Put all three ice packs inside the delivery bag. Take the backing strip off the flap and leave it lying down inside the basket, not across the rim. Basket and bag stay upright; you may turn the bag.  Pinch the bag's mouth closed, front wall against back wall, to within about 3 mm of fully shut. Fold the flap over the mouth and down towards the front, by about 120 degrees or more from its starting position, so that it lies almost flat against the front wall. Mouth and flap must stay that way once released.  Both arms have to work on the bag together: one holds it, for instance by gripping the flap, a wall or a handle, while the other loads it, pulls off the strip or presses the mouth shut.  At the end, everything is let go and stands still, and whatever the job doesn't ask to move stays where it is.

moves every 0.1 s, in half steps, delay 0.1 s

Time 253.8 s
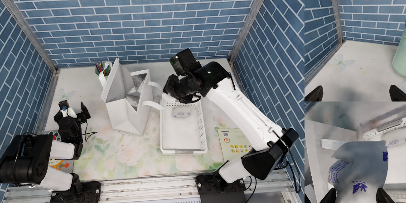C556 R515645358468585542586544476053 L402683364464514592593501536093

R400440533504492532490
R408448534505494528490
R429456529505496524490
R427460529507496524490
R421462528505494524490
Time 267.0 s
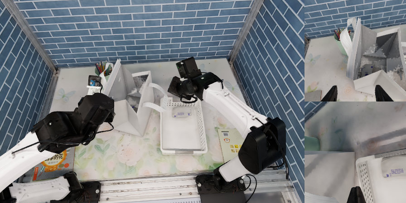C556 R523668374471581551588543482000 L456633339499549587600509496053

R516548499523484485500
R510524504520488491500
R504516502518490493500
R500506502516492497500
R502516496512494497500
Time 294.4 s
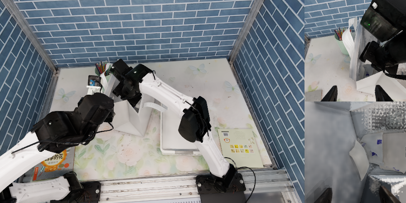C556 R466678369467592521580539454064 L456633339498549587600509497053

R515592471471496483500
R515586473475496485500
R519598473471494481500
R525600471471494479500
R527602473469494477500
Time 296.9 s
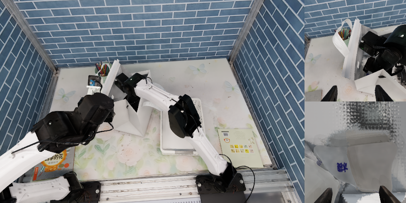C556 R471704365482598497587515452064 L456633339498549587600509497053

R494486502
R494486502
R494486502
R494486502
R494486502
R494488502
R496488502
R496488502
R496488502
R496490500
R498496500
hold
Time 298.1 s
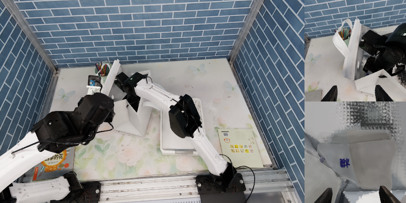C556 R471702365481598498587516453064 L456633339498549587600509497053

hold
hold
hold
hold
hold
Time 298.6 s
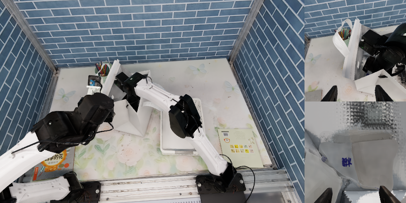C556 R470702365480598499586517453064 L456633339498549587600509497053

hold
hold
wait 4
R488478507510504506481
R473456513517506515481
R457438510521500525489
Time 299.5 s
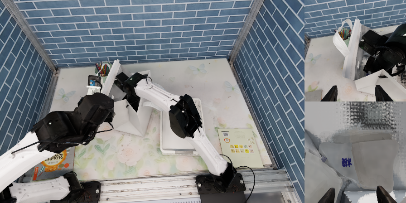C556 R470702365480598499586517452052 L456633339498549587600509497053

R443426509524492533500
R448442506521488531500
R460466502515486527500
R472488501509488518500
R480496501505490512500
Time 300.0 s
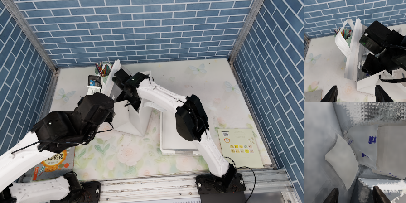C556 R464692365466594508584534458047 L456633339498549587600509497053

R482494503506492508500
R484492503504494506500
R488494501504496506500
R488494501504496506500
R490494502504496504500
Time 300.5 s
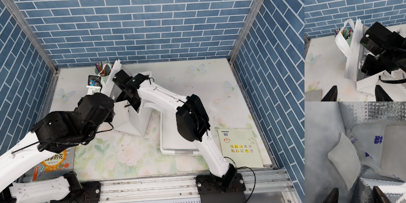C556 R463692365463593509584537460047 L456633339498549587600509497053

R492492502
R494494502
R494494502
R494494502
R496494500
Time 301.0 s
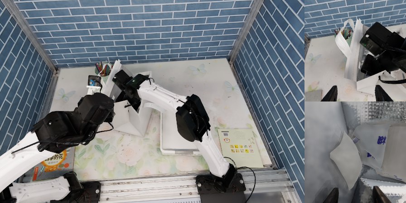C556 R463692365462592509584538461046 L456633339498549587600509497053

R496494500
R496496502
R498496502
R498496502
hold
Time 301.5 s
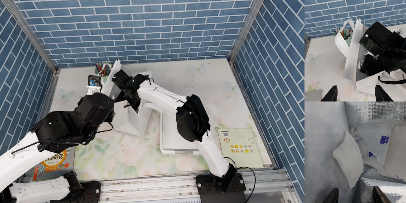C556 R462692365462592509584539462046 L456633339498549587600509497053

hold
hold
R504504500
R504506500
R500512502502492496500
R496518506506484494500
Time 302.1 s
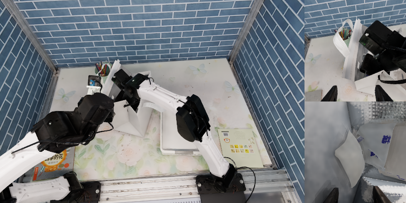C556 R462691365461592510584540462046 L456633339498549587600509497053

R490524508508480494500
R488532509508480492500
R490546506504482490500
R492552504502484490500
R490554502500488490500
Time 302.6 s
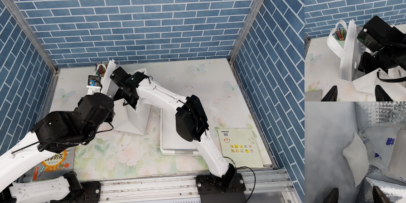C556 R459688367459590512586543472046 L456633339498549587600509497053

R490556502500488490500
R490558500498490490500
R496558498498492490500
R500556496496494490500
R502556496496496490500
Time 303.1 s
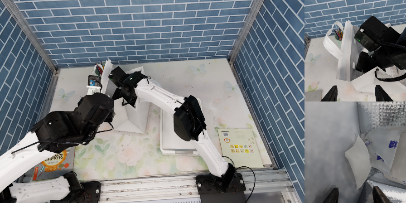C556 R457689368458590512587543477046 L456633339498549587600509497053

R500556496496496490500
R500556496494496490500
R500552494494498492500
R500540494496498494500
R500522494
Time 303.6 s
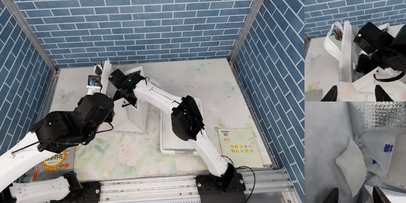C556 R458693368461591511589540478046 L456633339498549587600509497053

R500514496
R500512494
R500512496
R500510496
R498504498
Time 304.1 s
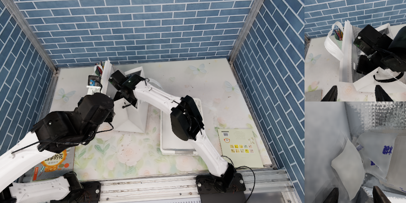C556 R458695367462592510589539478046 L456633339498549587600509497053

hold
R502496502
R502494502
R502494502
R502494502
R502496502
R502496502
R502494502
R502496502
R502496502
R502496502
R502496502
R494494504504490504500
R488492503506480508500
R488494507508476510500
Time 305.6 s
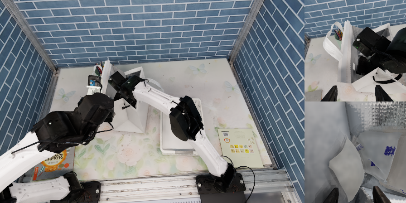C556 R457696367462592510590539480046 L456633339498549587600509497053

R490496510510476510500
R491504512508482508500
R490506510508486506500
R486504505506490506500
R488508505506492506500
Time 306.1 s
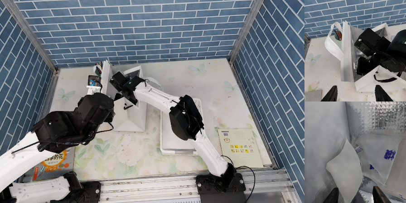C556 R457698368459591508590542489046 L456633339498549587600509497053

R490508506504494504500
R494510504
R496510500
R500516498500498500500
R502514496
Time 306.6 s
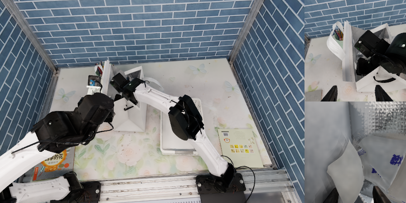C556 R456700368458590509590543491046 L456633339498549587600509497053

R502508496
R502506496
R502506496
R502506496
R502506496
R502506496
R502506496
R502506496
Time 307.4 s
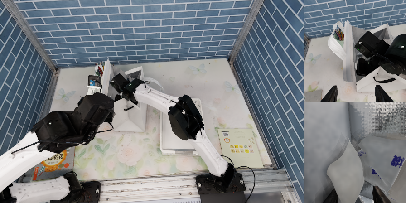C556 R456701368457590509590543491046 L456633339498549587600509497053

R506510496496496496500
R512514495494494492500
R514518495494494490500
R518518495493496488500
R520520497491498486500
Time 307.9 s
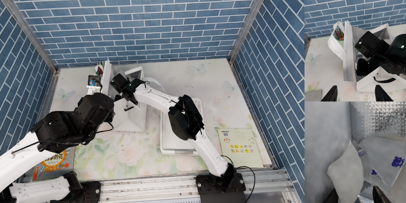C556 R456701368458590509590543494046 L456633339498549587600509497053

R520520499491500488500
R520518501492500490500
R518518501492500490500
R518518501492500490500
R518518501492502490500
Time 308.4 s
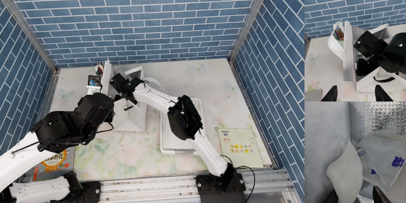C556 R456701368459591507591541495046 L456633339498549587600509497053

R518518501494502492500
R516518501494502492500
R514518499494502492500
R514516497494502492500
R512516497496500494500
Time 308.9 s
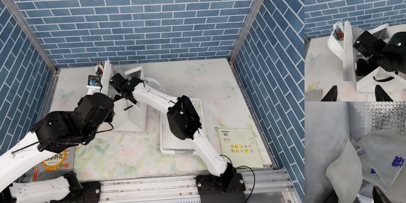C556 R456701368460592506591540495046 L456633339498549587600509497053

R512516497496500496500
R512514499496500496500
R518516495496500492500
R524516495494500490500
R530516493495500486500
R528516493495500486500
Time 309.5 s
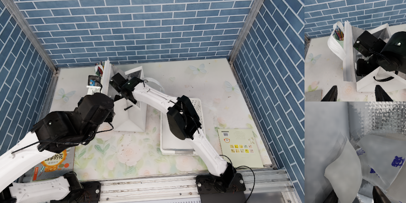C556 R456701367460592505592540495046 L456633339498549587600509497053

R534516494495502484500
R538516494493502484500
R538514496495504484500
R536512498495504484500
R534512500495504486500
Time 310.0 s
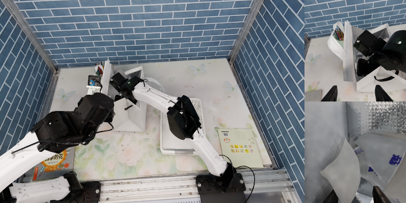C556 R457701367461592504592539496046 L456633339498549587600509497053

R534512500495504486500
R530514501497504486500
R528514501497506488500
R528516501497506488500
R528516503499506488500
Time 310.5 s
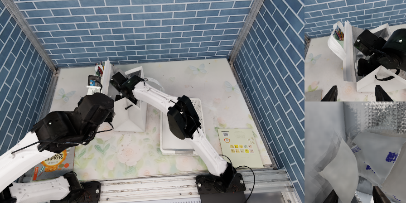C556 R458701367463593503593537496046 L456633339498549587600509497053

R526516503499506488500
R526516503499506488500
R536516500497504484500
R542516498495504480500
R548516498495504476500
R548516498495504476500
R550516498497504476500
R550516500497504474500
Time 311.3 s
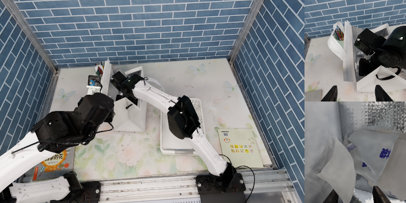C556 R460700366466594500594534495046 L456633339498549587600509497053

R544514504499506476500
R536512510501506480500
R528512511503504484500
R517512513505504488500
R505508512506502494500
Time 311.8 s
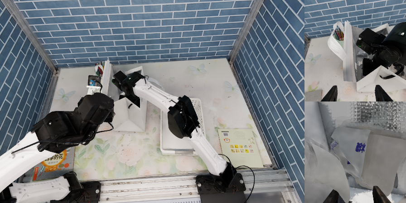C556 R466701365475597498597524493046 L456633339498549587600509497053

R493500512506502502500
R483488511508500508500
R477482513510500510500
R477482513510500510500
R479480513508500510500
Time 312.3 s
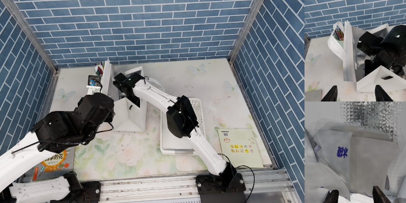C556 R469704365481598497598519492046 L456633339498549587600509497053

R481482513508500510500
R483482513508500510500
R483482511508500508500
R485482511508500508500
R487482511506502506500
R490482510506502506500
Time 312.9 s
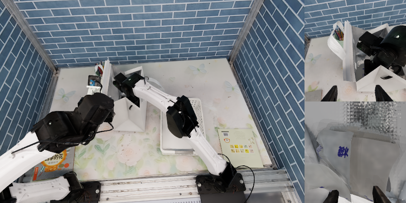C556 R468704366480598498598520492046 L456633339498549587600509497053

R490482508506502506500
R490482508506500506500
R492484508504500506500
R494484508
R496486504
